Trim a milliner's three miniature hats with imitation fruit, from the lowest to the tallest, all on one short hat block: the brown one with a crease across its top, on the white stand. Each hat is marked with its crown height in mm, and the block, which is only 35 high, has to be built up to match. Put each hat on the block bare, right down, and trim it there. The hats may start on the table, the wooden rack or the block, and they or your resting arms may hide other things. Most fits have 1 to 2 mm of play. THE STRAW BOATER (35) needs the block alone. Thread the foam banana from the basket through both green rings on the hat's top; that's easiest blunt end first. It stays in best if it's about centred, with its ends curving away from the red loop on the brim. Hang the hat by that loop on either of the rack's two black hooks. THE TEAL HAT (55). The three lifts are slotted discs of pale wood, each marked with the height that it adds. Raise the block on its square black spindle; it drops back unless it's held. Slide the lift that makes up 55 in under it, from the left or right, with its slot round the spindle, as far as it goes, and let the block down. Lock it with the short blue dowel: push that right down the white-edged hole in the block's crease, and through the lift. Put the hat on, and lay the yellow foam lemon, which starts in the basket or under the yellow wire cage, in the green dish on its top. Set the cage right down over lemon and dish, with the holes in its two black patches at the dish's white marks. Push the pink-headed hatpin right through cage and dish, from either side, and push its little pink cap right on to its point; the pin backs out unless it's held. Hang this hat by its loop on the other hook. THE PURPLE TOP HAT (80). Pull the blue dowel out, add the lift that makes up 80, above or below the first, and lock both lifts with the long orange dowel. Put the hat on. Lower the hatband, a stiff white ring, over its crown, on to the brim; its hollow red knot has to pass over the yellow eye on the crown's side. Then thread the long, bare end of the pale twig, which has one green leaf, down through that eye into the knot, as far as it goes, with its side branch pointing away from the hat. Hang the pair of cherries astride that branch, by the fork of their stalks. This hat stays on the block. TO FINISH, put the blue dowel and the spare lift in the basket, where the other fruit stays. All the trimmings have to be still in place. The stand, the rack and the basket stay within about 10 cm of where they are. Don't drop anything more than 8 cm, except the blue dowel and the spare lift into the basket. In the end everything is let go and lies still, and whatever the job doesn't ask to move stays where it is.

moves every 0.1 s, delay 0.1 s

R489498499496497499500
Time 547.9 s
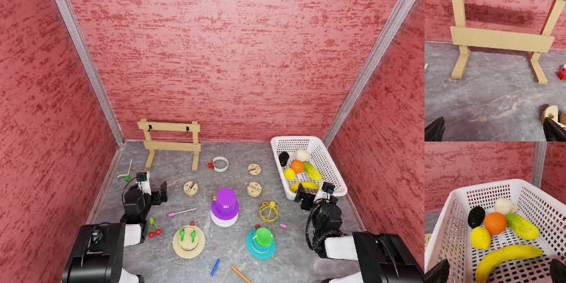C546 R605685371519515597598507480091 L440690378507530595599489496091

R479496497493494497500
R466491495489490495500
R459489496486488494500
R467495497486490494500
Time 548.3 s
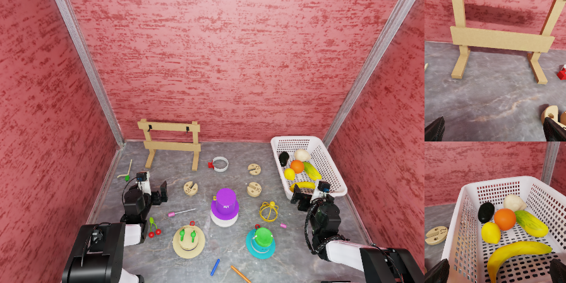C546 R598682370511519598599505488091 L440690378507530595599489496091

R468502495482491493500
R467508492480490492500
R470504493483491492500
R469498493484491492500
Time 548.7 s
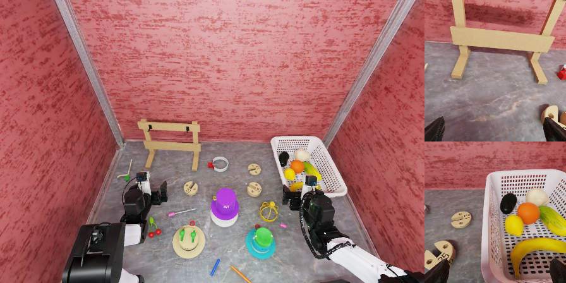C546 R585680369499532595600499501091 L440690378507530595599489496091

R467498492483490491500
R470496493485491492500
R470493492486491492500
R468495490484491491500
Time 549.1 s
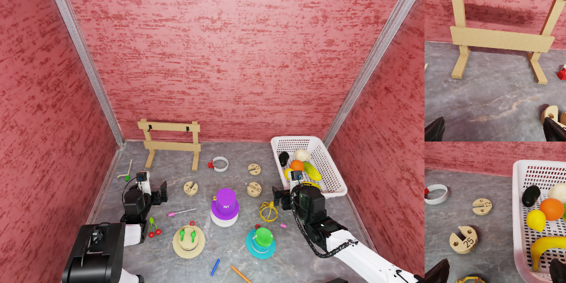C546 R574678368490545589599494514091 L440690378507530595599489496091

R471496491486491492500
R470496491485490492500
R469499490484490491500
R471498491486491492500
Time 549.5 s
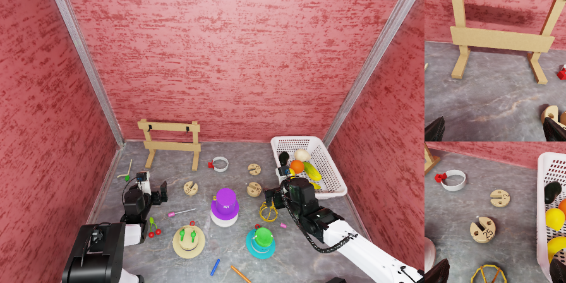C546 R563676366484558580596491526091 L440690378507530595599489496091

R468495490486489492500
R467495488485489492500
R470495490486489493500
R467495488485488493500
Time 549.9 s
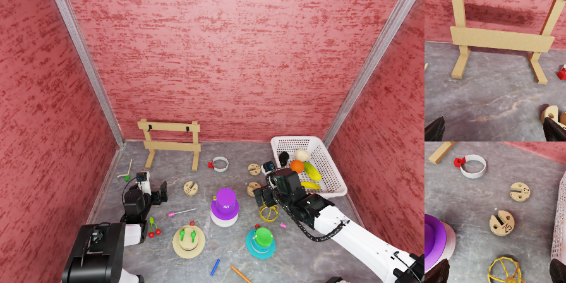C546 R552674365479569570592490538091 L440690378507530595599489496091

R466497486484487492500
R469496487486488493500
R466498486485487493500
R466501484484487492500
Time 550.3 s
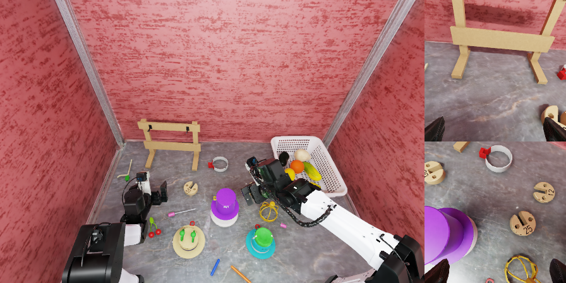C546 R540671363476578557586491549091 L440690378507530595599489496091

R470501486486488493500
R472505485486488494500
R477507484486489494500
R476506487488490494500
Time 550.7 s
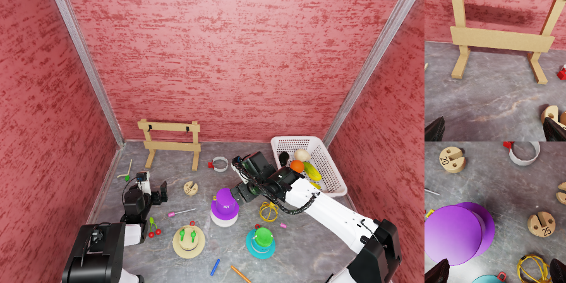C546 R530672362475586544580493559091 L440690378507530595599489496091

R478506487489490495500
R487504488492493496500
R491503490493494497500
R491502491494494497500
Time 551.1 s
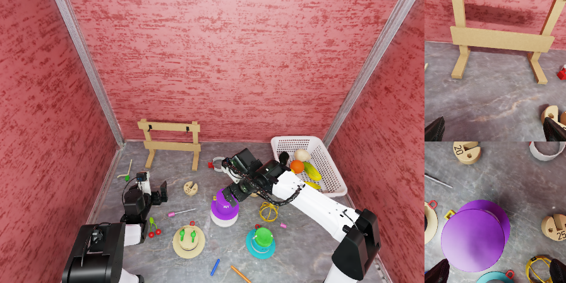C546 R524674360475591534576496565091 L440690378507530595599489496091

R489502493495494497500
R488504493495494497500
R490504492495495498500
R490503493495495498500
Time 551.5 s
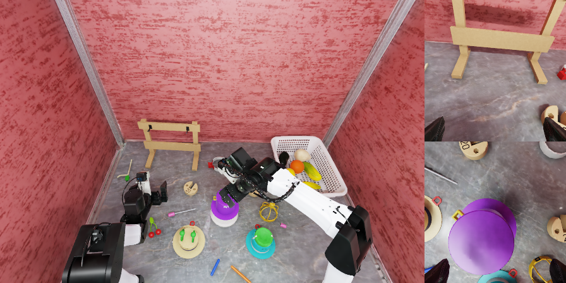C546 R521675359476592530573497568091 L440690378507530595599489496091

R491502493496495498500
R492501494497496498500
R495500494497496498500
R497499495498497499500
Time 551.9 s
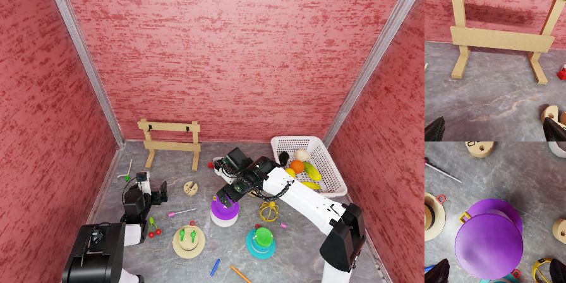C546 R519676359476593527572499570091 L440690378507530595599489496091

R498499496499497499500
R498499496
R498499496
R498499497
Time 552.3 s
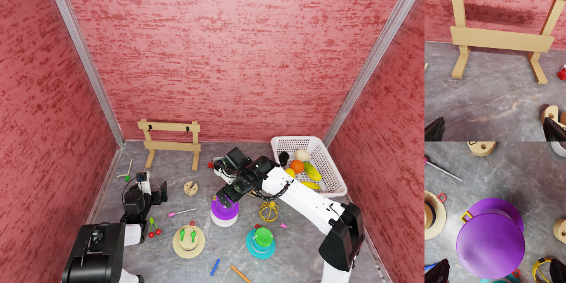C546 R519676358476594526571499571091 L440690378507530595599489496091

R498499498
hold
hold
hold
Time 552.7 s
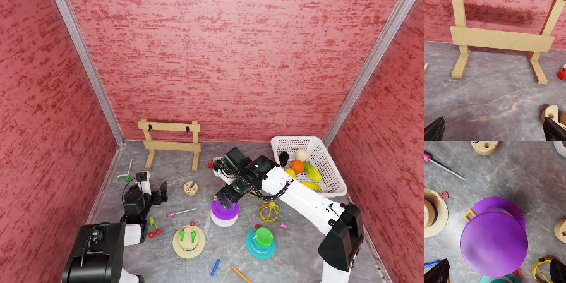C546 R518675358476594525570499572091 L440690378507530595599489496091

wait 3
R497510501500501500500
R494518501499502500500
R494520501
R496524502
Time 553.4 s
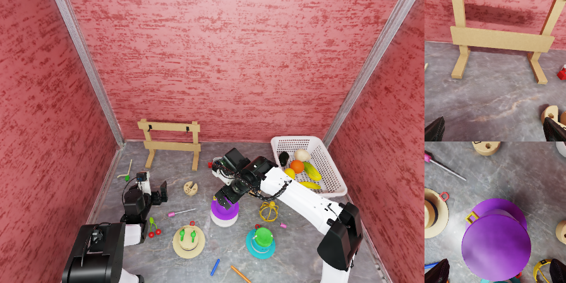C546 R517677358476594525569499572091 L440690378507530595599489496091

R498522503
R498519504500503501500
R498517504501503501500
R498516503
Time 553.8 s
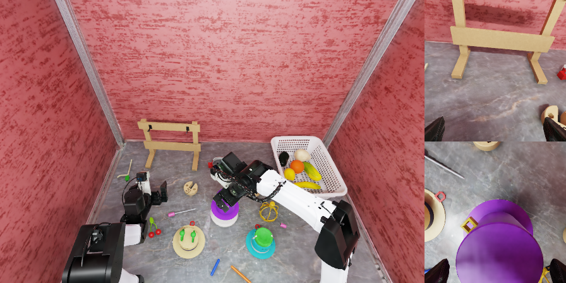C546 R516682358477594524569499572091 L440690378507530595599489496091

R498515503
R498515503
R499515504
R500514503
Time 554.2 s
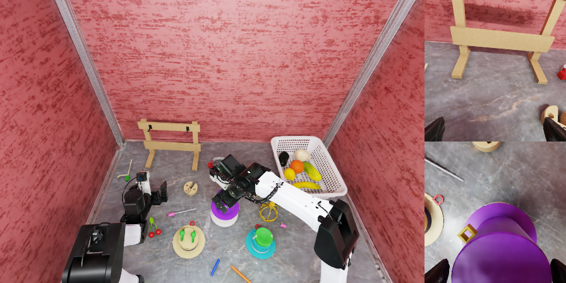C546 R515685358476594525570499572091 L440690378507530595599489496091

R501511502
R502508501
R503507500
R503507500
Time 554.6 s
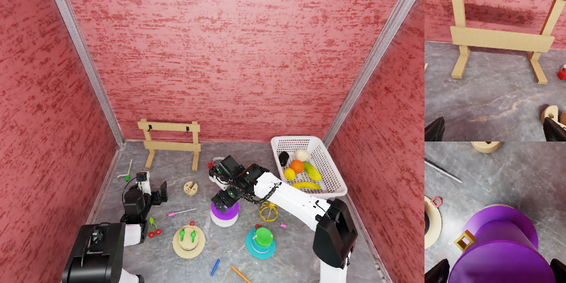C546 R515687359475594525570499572091 L440690378507530595599489496091

R503506500
R501502501
hold
hold
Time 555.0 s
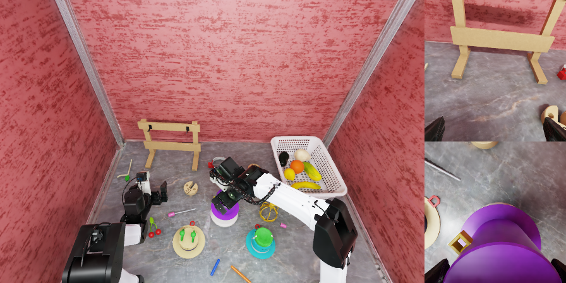C546 R515689359476594524571500571091 L440690378507530595599489496091

hold
hold
R501499500500500500472
R501499500500500500472
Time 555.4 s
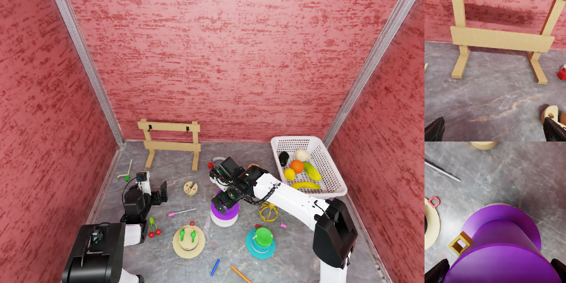C546 R515689359476594525571500571085 L440690378507530595599489496091

R501499500500500500485
R501499500500500500488
R501499500500500500488
R501499500500500500488
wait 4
R501494500
R501489500
R501480500
R501470499
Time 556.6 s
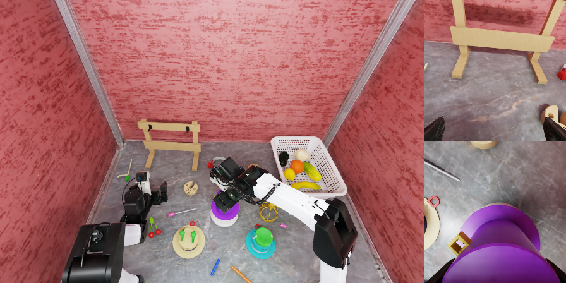C546 R515688359476594525571500570077 L440690378507530595599489496091

R500464499
R500464499
R501471500
R501479500
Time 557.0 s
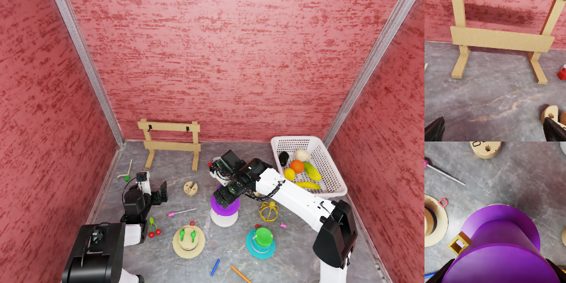C546 R515679359475594525571499570077 L440690378507530595599489496091

R501486505
R499489512501499501490
R498487527503499502490
R498485537504499503490
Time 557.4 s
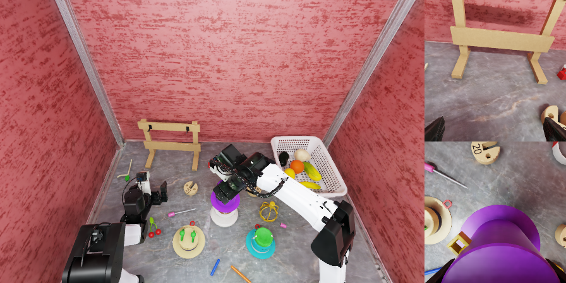C546 R515674361475593526571499570077 L440690378507530595599489496091

R497482541505499504490
R497490541505497504490
R497499540503494503490
R496506542503493502490
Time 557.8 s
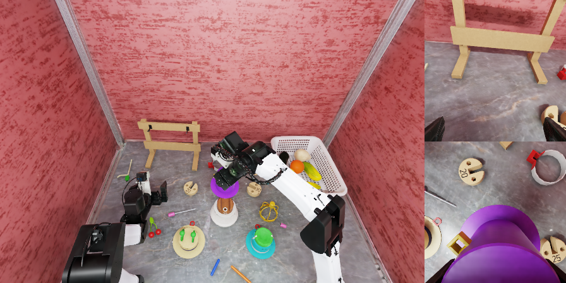C546 R515670374473591531572498569077 L440690378507530595599489496091

R496519537501491501490
R497528529499489499490
R496533524498488499490
R494522518499490500490
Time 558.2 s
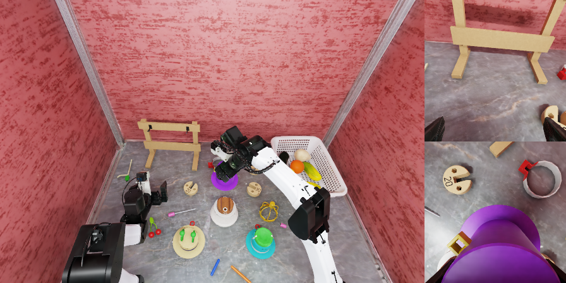C546 R515677385472592529568497573077 L440690378507530595599489496091

R495524516499490500490
R495525515499490500490
R495531517498489500490
R497527514498491500490
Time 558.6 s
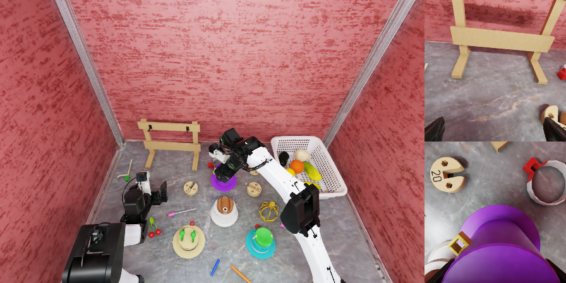C546 R515686390472593524562498579077 L440690378507530595599489496091

R498526512498492500490
R498520509499493500490
R496516510500493501490
R496516509499494501490
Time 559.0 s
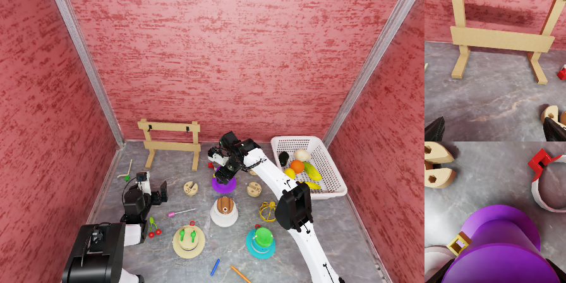C546 R515696393473594520557498582077 L440690378507530595599489496091

R497515508499495501490
R498513506498496501490
R499508503499496501490
R498506502499497502490
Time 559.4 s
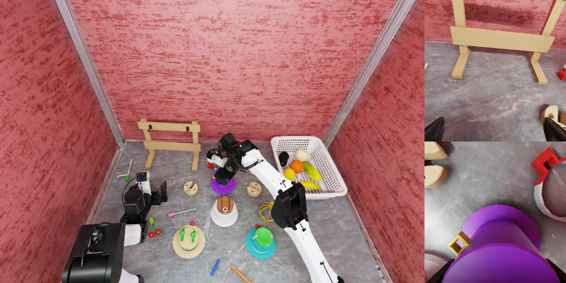C546 R514700395474595519554498584077 L440690378507530595599489496091

R499507501499498502490
R499510501
R499510502
R498504504501498503490
